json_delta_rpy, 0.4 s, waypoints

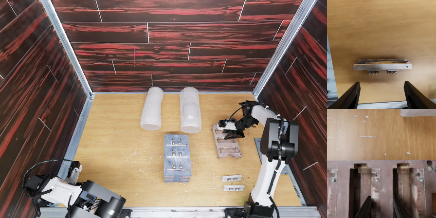R 384 -285 44, -2 50 -87, 100 1 -2, 28. L 105 441 56, 32 -2 -95, -4 -100 0, 61. Camera -111 57 890, 63 0 -78, 0 -100 -1

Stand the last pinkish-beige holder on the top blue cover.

{"right": {"position": {"x": -17.6, "y": 5.6, "z": 61.9}, "rotation": {"roll": -0.3, "pitch": 0.0, "yaw": -0.3}, "grip": 0.00}, "left": {"position": {"x": 0.9, "y": -0.4, "z": 1.0}, "rotation": {"roll": -0.2, "pitch": -0.1, "yaw": -0.3}, "grip": 0.69}}
